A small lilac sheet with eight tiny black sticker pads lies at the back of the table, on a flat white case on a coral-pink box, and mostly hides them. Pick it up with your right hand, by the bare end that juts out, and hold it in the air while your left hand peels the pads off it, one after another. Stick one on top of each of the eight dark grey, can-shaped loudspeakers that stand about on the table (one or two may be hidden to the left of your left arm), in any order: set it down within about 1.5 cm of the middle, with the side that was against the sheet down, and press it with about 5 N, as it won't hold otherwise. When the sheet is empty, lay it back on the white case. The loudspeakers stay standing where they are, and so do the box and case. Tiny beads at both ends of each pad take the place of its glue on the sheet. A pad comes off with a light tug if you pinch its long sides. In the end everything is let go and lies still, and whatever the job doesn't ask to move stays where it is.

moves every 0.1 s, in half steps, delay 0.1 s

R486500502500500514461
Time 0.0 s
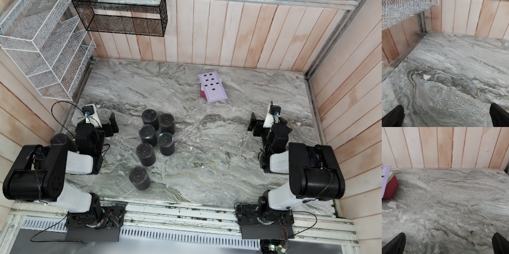C561 R576691373508526596600500492093 L408692371486527595599496516093

R470500503499500526461
R441500511498502557479
R418498519497504579500
R411496528499508597500
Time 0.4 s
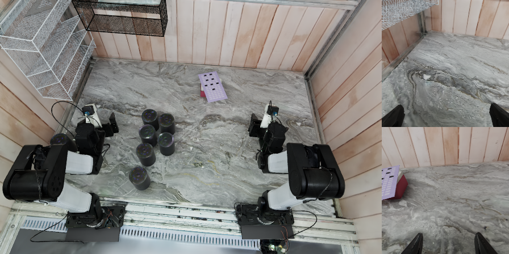C561 R567693373500530595598518494055 L408692371486527595599496516093

R414496536498512605500
R418506542494514609500
R419508545495514611500
R419498551499516613500
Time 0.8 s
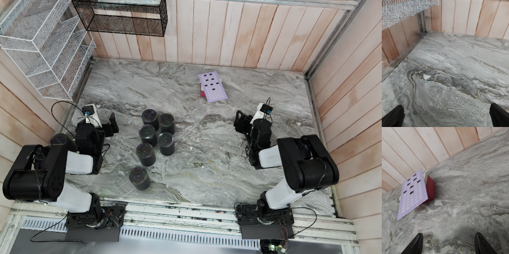C561 R552697377487534593578561489055 L408692371486527595599496516093

R420492555503516614500
R420490561505516614500
R421488565507516616500
R438480555509514596500
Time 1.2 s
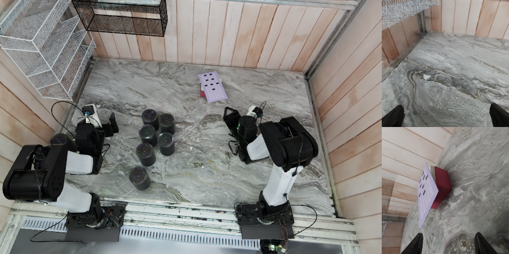C561 R539703384477531592538590479055 L408692371486527595599496516093

R457470543511512577500
R479462529512510551500
R492464519512508531500
R497472512510506517500
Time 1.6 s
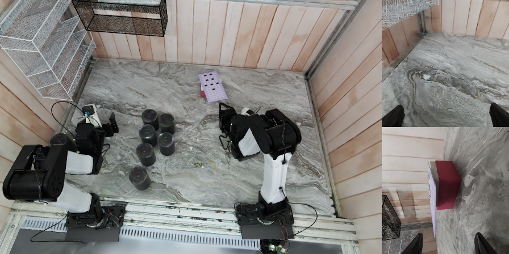C561 R533702389474523594509597479055 L408692371486527595599496516093

R497478510509504509500
R497482510509504507500
R497482508507504505500
R499486506506502503500
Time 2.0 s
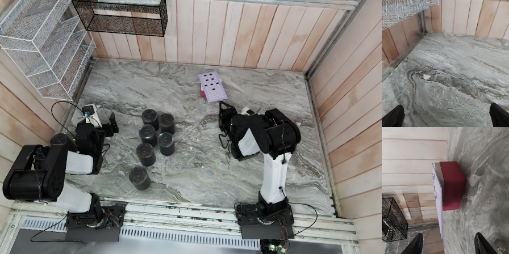C561 R533701389474520594506598480055 L408692370486527595599496516093

R498488504
R500492504
hold
hold
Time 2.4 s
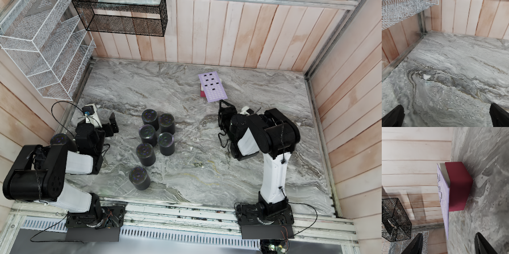C561 R533699390474518595504598483055 L408692370486527595599496516093

hold
R500504500
R500504500
R500504500
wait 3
R497512508
R496524519502500500500
R493522531506500501500
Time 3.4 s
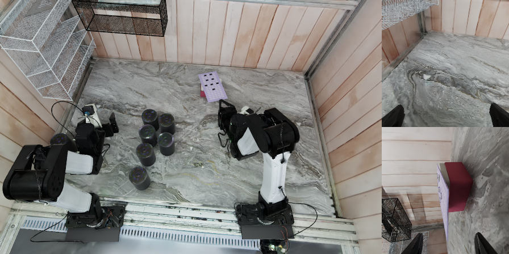C561 R533701391475518595505598482055 L408692370486527595599496516093

R492510537508500501500
R491490543512500503500
R489478548515500504500
R489482544514500502494
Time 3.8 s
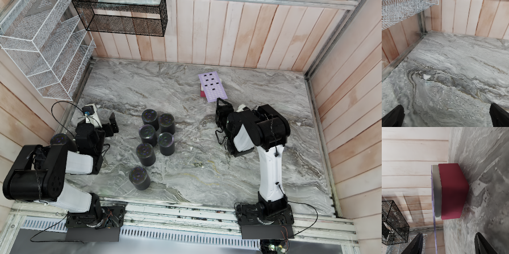C561 R530703398474514596503599486055 L408692370486527595599496516093

R490488539512500503494
R493488531512500503492
R495484527512500501495
R498484516508500501500
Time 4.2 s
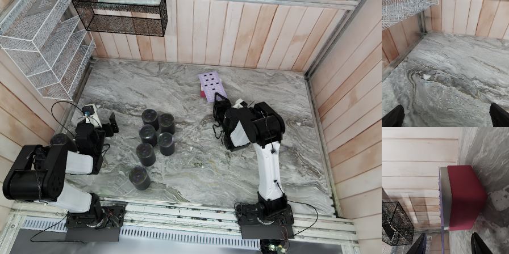C561 R528702404474508596502600492045 L408692370486527595599496516093

R501488508506500499500
R502492502
R502496500
R504496500
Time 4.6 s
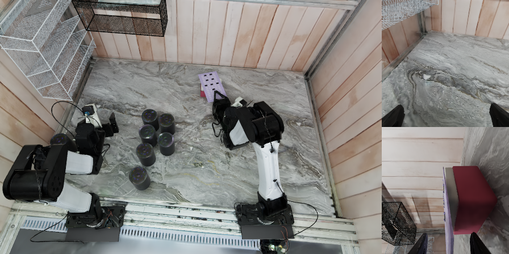C561 R528701405474507596501600493045 L408692370486527595599496516093

R504496500
hold
hold
hold
hold
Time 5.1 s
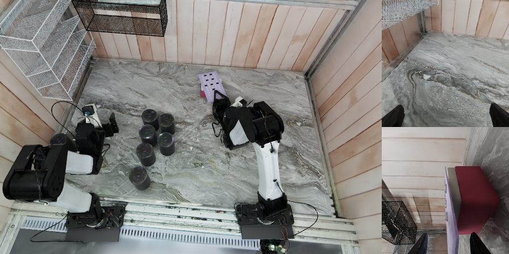C561 R528700405474506596502600495045 L408692370486527595599496516093

R502502500500498500460
R502502500500498500460
R502502500500500500477
R502504500
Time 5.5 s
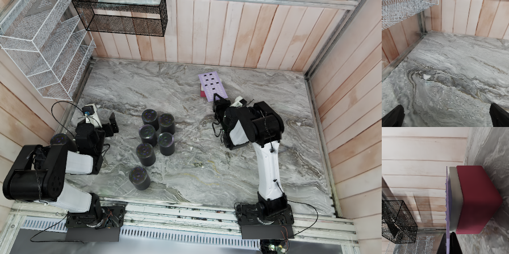C561 R528700405473505596502600495001 L408692370486527595599496516093

R502506500
R502506500
R502484500
R502460500
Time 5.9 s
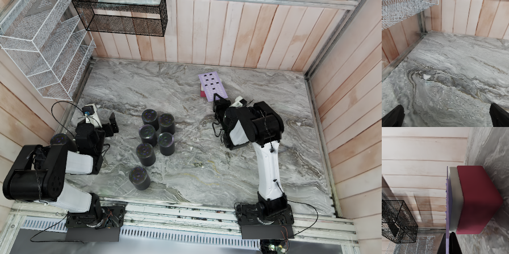C561 R528700405473505596502600496001 L408692370486527595599496516093

R502440500
R502420500
R500430500
R502458498
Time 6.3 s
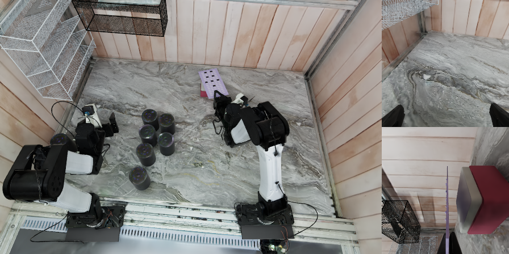C561 R528691406473503596501600497001 L408692370486527595599496516093

R502488498
R502500498494500499500
R502494498
R502490498
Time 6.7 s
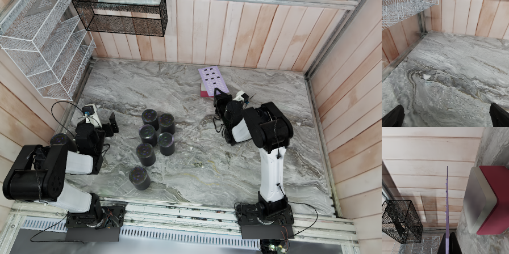C561 R528691406473506596502600495001 L408692370486527595599496516093

R502486498
R502484498
R502486500
R502494500
